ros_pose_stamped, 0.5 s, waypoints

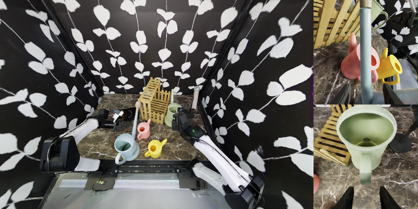R 277 -211 201, 70 0 -71, -1 -100 -1, 42. L 269 160 158, 11 -93 -34, -71 -32 63, 49. Camera -55 -58 799, 64 -1 -77, 0 -100 1
right_pose: {position: {x: 0.2771, y: -0.2107, z: 0.2013}, orientation: {x: -0.925, y: 0.005, z: -0.380, w: 0.004}}
right_gripper: {position: 0.0422}
left_pose: {position: {x: 0.2690, y: 0.1597, z: 0.1577}, orientation: {x: 0.767, y: -0.289, z: 0.264, w: 0.508}}
left_gripper: {position: 0.0494}

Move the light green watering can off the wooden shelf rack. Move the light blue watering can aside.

right_pose: {position: {x: 0.3077, y: -0.2104, z: 0.1720}, orientation: {x: -0.925, y: 0.008, z: -0.380, w: -0.001}}
right_gripper: {position: 0.0424}
left_pose: {position: {x: 0.2759, y: 0.1205, z: 0.1430}, orientation: {x: 0.769, y: -0.289, z: 0.261, w: 0.508}}
left_gripper: {position: 0.0481}
